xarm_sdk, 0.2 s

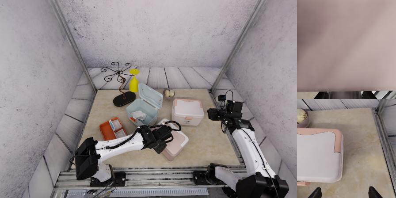R 329 -351 245, 76 -5 -65, -7 -100 0, 61. L 160 0 147, 25 -28 -93, -75 -66 0, 43. Camera -121 75 900, 65 -2 -76, -2 -100 1
right.set_servo_cartesian([329.4, -351.4, 244.6, -179.8, -49.2, -3.9])
right.set_gripper_position(571)
left.set_servo_cartesian([160.4, 0.3, 146.7, -180.0, -21.9, -48.8])
left.set_gripper_position(403)

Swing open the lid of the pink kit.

right.set_servo_cartesian([329.4, -351.3, 244.8, -179.8, -49.3, -3.9])
right.set_gripper_position(579)
left.set_servo_cartesian([161.3, 1.4, 141.6, -179.5, -22.2, -48.7])
left.set_gripper_position(394)
